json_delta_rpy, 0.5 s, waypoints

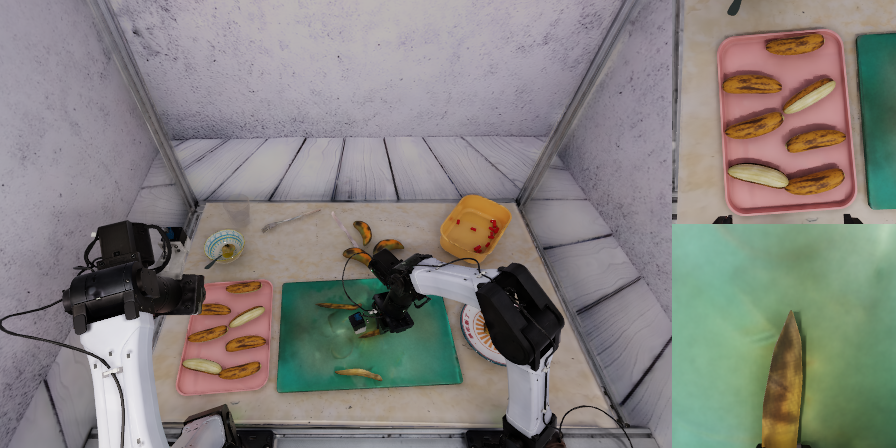R 270 -49 25, -10 23 -97, 93 38 -1, 9. L 206 348 305, 50 0 -87, 1 -100 0, 45. Camera -133 63 888, 66 1 -75, 0 -100 -1

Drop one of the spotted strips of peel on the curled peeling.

{"right": {"position": {"x": -1.4, "y": -34.1, "z": 54.8}, "rotation": {"roll": -0.3, "pitch": 0.2, "yaw": -11.0}, "grip": 0.06}, "left": {"position": {"x": -0.1, "y": -0.1, "z": -0.1}, "rotation": {"roll": 0.0, "pitch": 0.1, "yaw": 0.0}}}
